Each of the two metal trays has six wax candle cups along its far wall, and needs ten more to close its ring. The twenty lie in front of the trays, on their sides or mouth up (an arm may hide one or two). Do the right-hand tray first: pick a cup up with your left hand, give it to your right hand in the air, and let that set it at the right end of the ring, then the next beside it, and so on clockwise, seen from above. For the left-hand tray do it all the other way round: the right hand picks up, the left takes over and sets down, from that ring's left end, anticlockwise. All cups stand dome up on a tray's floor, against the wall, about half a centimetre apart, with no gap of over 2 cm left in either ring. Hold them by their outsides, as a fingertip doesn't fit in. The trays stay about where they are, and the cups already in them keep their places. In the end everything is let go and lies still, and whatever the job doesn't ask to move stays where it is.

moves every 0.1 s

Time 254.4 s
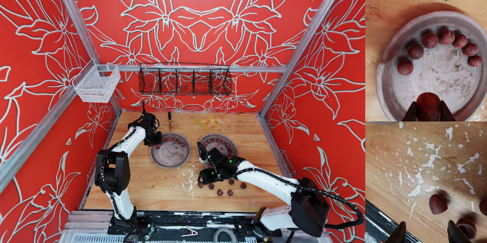C548 R526697322457590506584538538047 L463691378523594527596474507029

R499502499525479495500 L481521491484499516500
R499503501525479495500 L484520489485499515500
R498502502525479495500 L486519488486499514500
R496501504525479495500 L489518487487499512500
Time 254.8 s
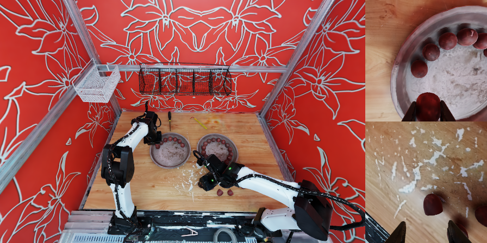C548 R526700320462591514576523560047 L460695379511598519599487509029

R496500505524481496500 L491517488489499511500
R496498506520484498500 L491515488490499509500
R495497507518487499500 L492513488491499507500
R494497507516488500500 L493512489492499506500
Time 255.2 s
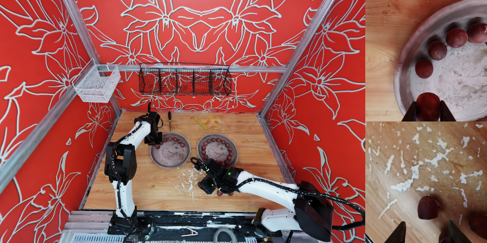C548 R527703320464591522568509573047 L459697378505599514599493509029

R494498505515488500500 L494511490493499505500
R494496504512491500500 L495510490493499504500
R494493504510494502500 L495510490494499503500
R493491504508496503500 L495509490494498503500
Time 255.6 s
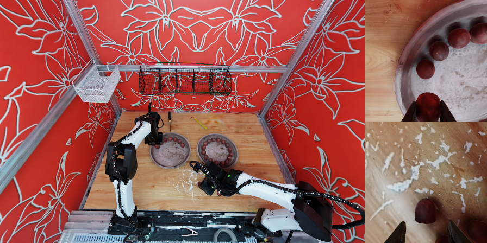C548 R527705321464590525562503578047 L459697378504599514599495509029

R494491503506497503500 L495509490494498503500
R495491502505497503500 L496509490494499503500
R495491501505498503500 L497508491495499502500
R495492501504498502500 L498506494496499502500
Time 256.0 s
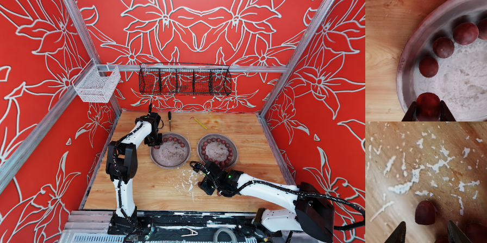C548 R526703321462588528561501579047 L458699377502599510600497509029

R497496500503499501500 L499503496
L499502497
hold
hold
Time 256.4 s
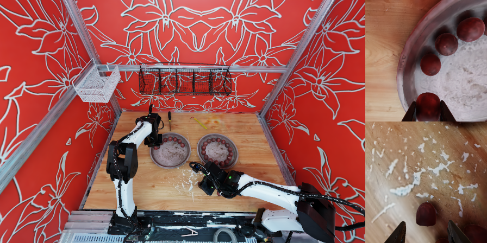C548 R525703321462588529560500580047 L457700376501600508599498510029

hold
hold
R500508500498500498500 L500507502498500500500
R499514500497500497500 L499514503496500500500
R499517500496500496500 L499517504495500500500
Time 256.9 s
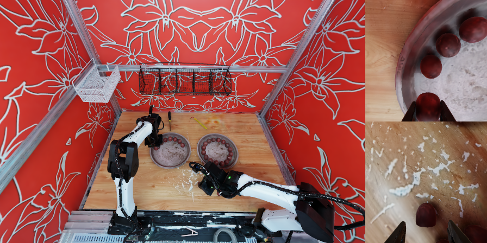C548 R525704321463588529560500580047 L458702376500600506599499510029

R499519500495500495500 L499515503496500500500
R499517500496500495500 L500510502497500500500
R498514500496500496500 L500506502
R497511501497500497500 L500506503498500500500
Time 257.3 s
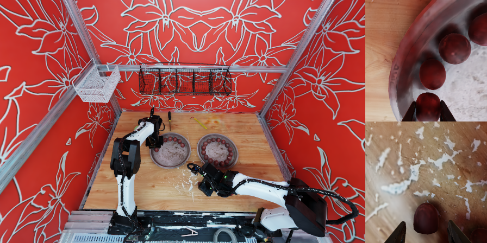C548 R526709321468591525560499580047 L458707376499600502599500510029

R496507502 L499505503
R496506502498500498500 L499506503
R496507502498500498500 L499506501498500500500
R496507502497500498500 L499506501
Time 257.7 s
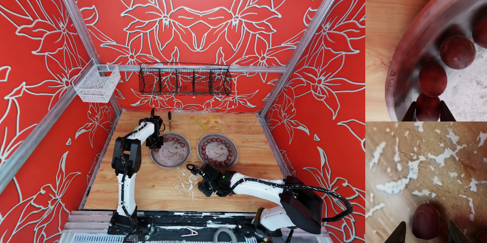C548 R527712321470592524560499580047 L458709376499600500599501510029

R495505503 L499505501
R495501503 L499502501
R495499503 L499500502
R495499503 L499500502
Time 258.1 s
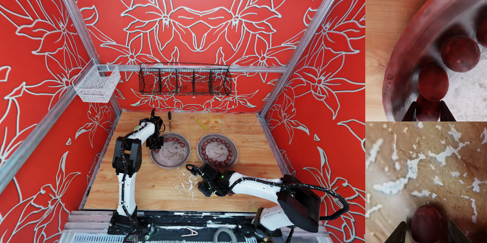C548 R526713321471593523560499580047 L458710376499600499599501510029

R495499503 L499500502
R497500502 L499500502
L499500502
R501502499
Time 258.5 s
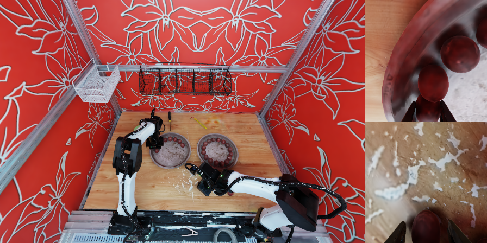C548 R525712322470593523560499580047 L458710376499600499599501510029

hold
hold
hold
hold
R501500499500500500476 L501500500500500500514
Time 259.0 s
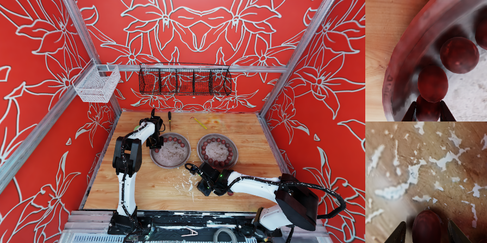C548 R525712321470593523560500580041 L458710377499600499599501510030

R501500500500500500476 L501500500500500500511
R500500500500501500488 L501500500500500500506
R500500500500501500495
R500500500500500500495
R501500501500501500495
R500499500501501500505 L500499500
R500498500 L500498500
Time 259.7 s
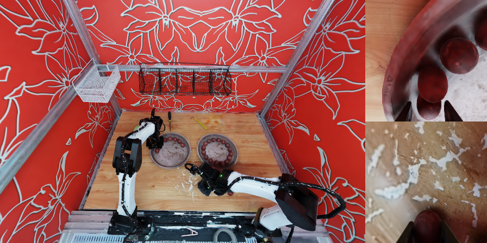C548 R525712321470593522560500580029 L458710377499600499599501510039

R500488501503500503500 L500488500503500499500
R500478501505500507500 L500478499505500499500
R500468501507500510500 L500470498507500497507
R500464501508500511500 L502461498510501495507
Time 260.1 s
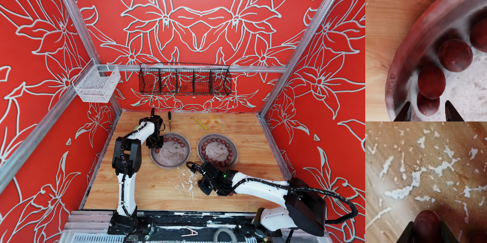C548 R524707322466590526560500580029 L458708377499600501599501510041

R502473499506499508500 L505462495509502492510
R503483498503499505500 L507470492506503490507
R502486500502496504500 L515479486503504487500
R499483504503494506500 L522484479501505485500
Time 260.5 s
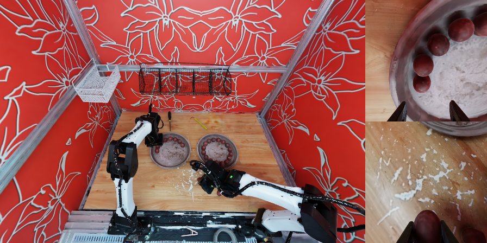C548 R524699322458585530559501581029 L460700375508599506599492509052

R492476512504491509500 L531482474501505483500
R485471518506489512500 L537476473503506482500
R479468522507488513500 L540474475504506482500
R475470524508487514500 L542474474504505482500
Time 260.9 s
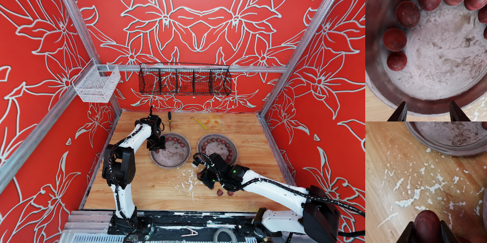C548 R522692328449581529553503585028 L468696367522597504597478504052

R472474526508486514500 L542476474503504482500
R472478526507487514500 L540477474502503482500
R473480525508486514500 L541477474502503481500
R473481524509486515500 L541476473502504480500
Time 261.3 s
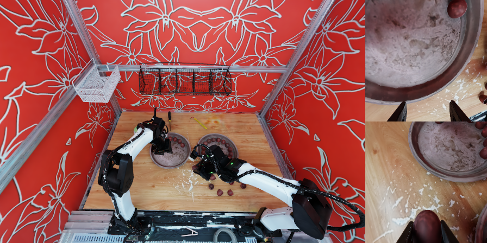C548 R516689335438574526544505590028 L479691359536593502593464500052

R475482522509487515500 L539477475502504480500
R476486519509486516500 L537477477502504478500
R478488516509487516500 L534479480502504478500
R480489514509487515500 L530481482502504479500
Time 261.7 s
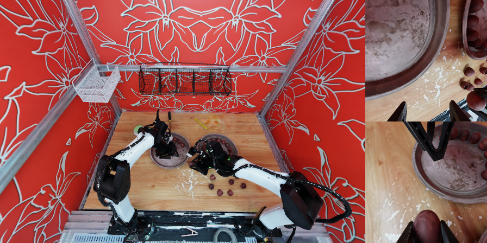C548 R511688341428566522534506594028 L488688352551586500586449497052

R485489509508490512500 L523484488503503484500
R487494507508490512500 L521485490503503483500
R488498505507490512500 L520487491503504482500
R490503505507491511500 L519488491503504481500
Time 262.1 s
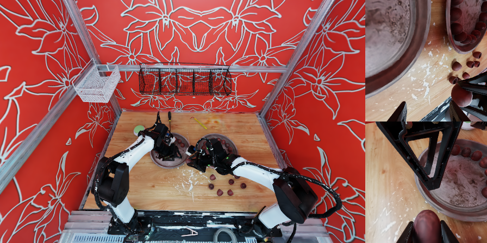C548 R507688343420557519526504596028 L493687349561579498579439496052

R493506502505492509500 L516487493503504483500
R494504500505493508500 L514486495504503485500
R495502500505494508500 L513486496504503486500
R496504500505495507500 L512488496504503486500
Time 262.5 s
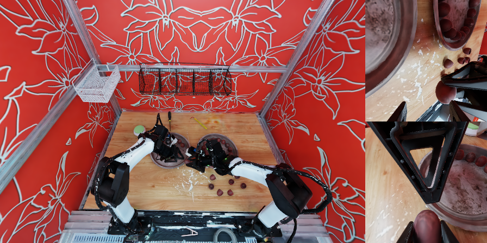C548 R506690344417553517522503598028 L496687348568573496573432495052

R497507500504495506500 L511489496504503487500
R497506500504495505500 L510489496504503488500
R498503499503496504500 L507489497504503490500
R499501499503497504500 L505489497503502492500
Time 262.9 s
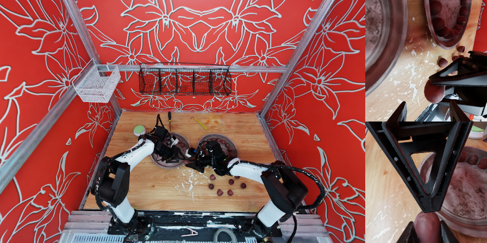C548 R505692344414549515519502598028 L498687347573568495567427493052

R500500498502498503500 L504489497503502493500
R501501498502498502500 L503491497503501494500
R502502498 L502491498503501495500
R502502498 L501492498503501496500
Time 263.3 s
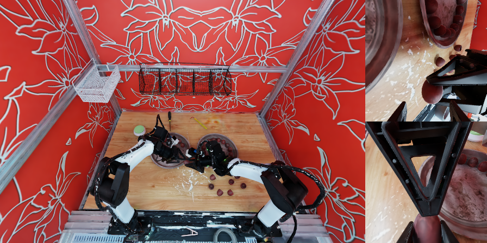C548 R505691344414548515518501598028 L499686347575565494565424492052

R501502498 L501492500503501497500
L501495500
hold
hold
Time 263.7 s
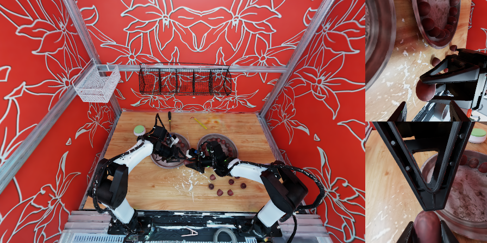C548 R505691344413547514517500599028 L499684347577564495563423490052

hold
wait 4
L504506498498501501500
L508510498497502502500
L510512498496503502500
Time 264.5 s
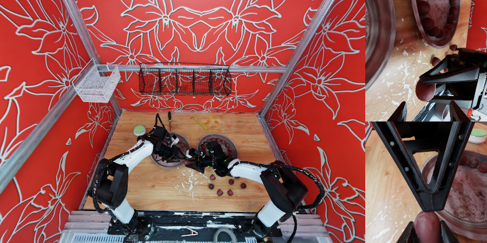C548 R505691344413547514516500599028 L500685346577564495563423490052

L511514498496503502500
L511514500496503502500
L510510501497503501500
L510508503498502501500
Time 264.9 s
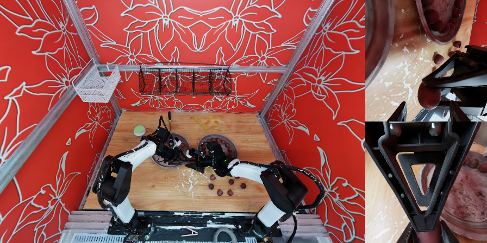C548 R505691344413547514516500599028 L502688345576564490564424491052

L511507504498502501490
L512506504499503501490
L510505504499502501494
L507504504
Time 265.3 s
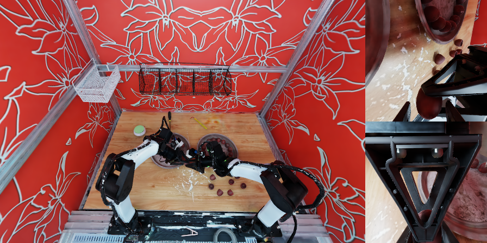C548 R505691344413547514516500599028 L504690345575565487564424490043

L505503504
L505503505
L505503505
L505503505
L503502504
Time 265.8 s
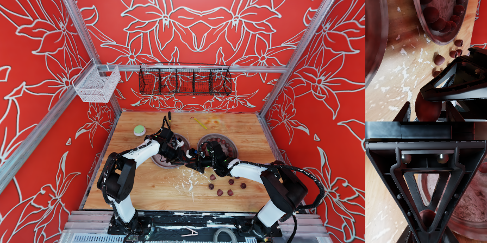C548 R505692344413547514516501599028 L505690345575565487564424490043

L501501502
hold
hold
L500501500499500501481
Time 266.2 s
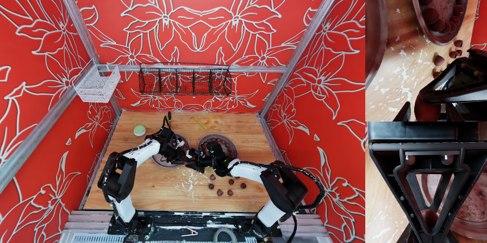C548 R505692343413547514516501599028 L505690346575565487564424490038

L500501500499500501481
L499501500499500501490
hold
hold
hold
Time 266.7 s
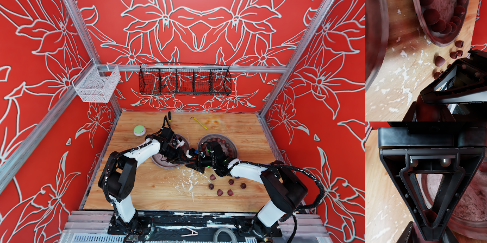C548 R505692344413547514517501599028 L505690346575565487564424490028

R500500501500501500524 L500500499499500500506
R500500501500501500524
R500500501500501500515
hold
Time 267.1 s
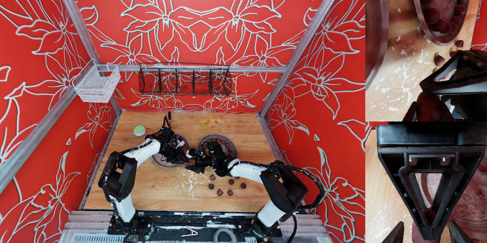C548 R505692344413547514517501599051 L505690346574565486565424490028

hold
hold
L500500500
R501499500
R505503499499501500500 L496498501501498499500
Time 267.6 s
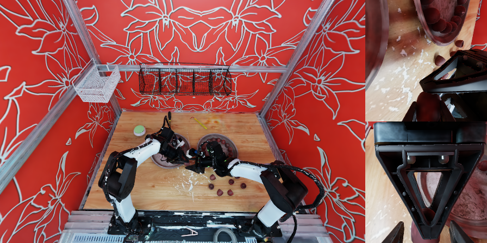C548 R505692344413548515517501598051 L505690346574565486565424490028

R509506499498501499500 L493495501501497499500
R511506498498502499500 L490491501502496499500
R512503500499502498500 L488488501503496499500
R510498499499502497500 L487484501503494502500
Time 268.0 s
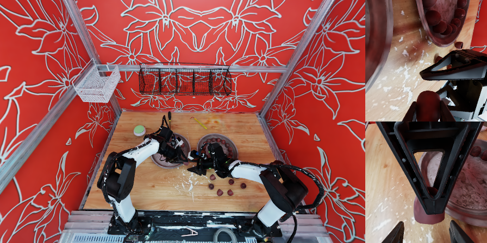C548 R508696343415550514519504598051 L504690346575565488565424492028

R508490499500501495500 L488483501503494504500
R513485493500500490500 L481486504501491509500
R517479490501500485500 L474488509500488514500
R523479484501499482495 L463490517500486517500
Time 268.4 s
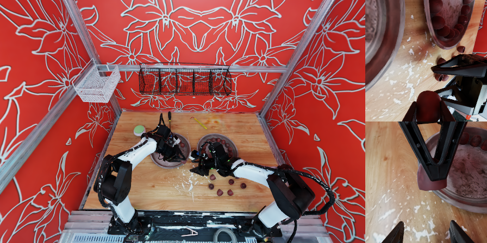C548 R512695341420558514521505598051 L500687347572569492569428496028

R530485477500499479495 L456492520500486518500
R528495475499498481500 L460495516500488515500
R529502472498497480500 L459501514499489516500
R530502472498497480500 L458506513498489517500
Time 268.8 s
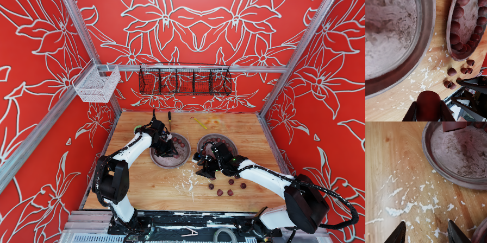C548 R521693335433573514523502597047 L489685355560580501579440507028

R528499474499497482500 L459507514499490516500
R528496474500497482500 L456511516498489517500
R528497475500497481500 L455514516497489518500
R524498479500498483500 L462513514497490516500
